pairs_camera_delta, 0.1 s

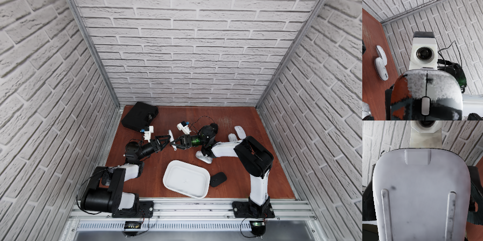R -43 124 762, -98 11 -18, -14 31 94, 56. L -70 100 769, 87 -42 27, 13 -34 -93, 80. Camera 882, 2 -63 -78

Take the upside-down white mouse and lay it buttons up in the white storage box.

R: rotation rx=-0.1 ry=+0.0 rz=-0.1 grip=-15 | L: position x=+4 y=-11 z=+1 rotation rx=+1.5 ry=-1.0 rz=-0.4 grip=-1
